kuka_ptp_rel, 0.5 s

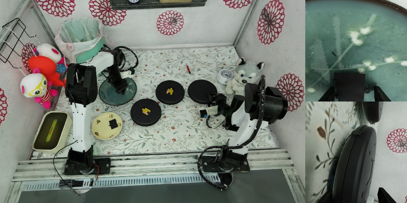R joints -17 103 13 60 -41 -108, 332 -289 34, 82 44 -37, 33 15 93, 55. L joints -14 131 104 -67 3 33, 412 195 26, -6 -3 -100, -73 -68 6, 52. Camera -198 -1 832, 55 1 -84, -1 -100 -2

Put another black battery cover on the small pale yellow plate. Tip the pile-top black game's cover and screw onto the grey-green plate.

R: PTP_REL {A1 -0.07, A2 -0.06, A3 -0.07, A4 -0.01, A5 -0.06, A6 -0.04}
R: GRIP(54.9)
L: PTP_REL {A1 0.01, A2 0.04, A3 0.07, A4 -0.03, A5 0.00, A6 0.01}
L: GRIP(52.7)
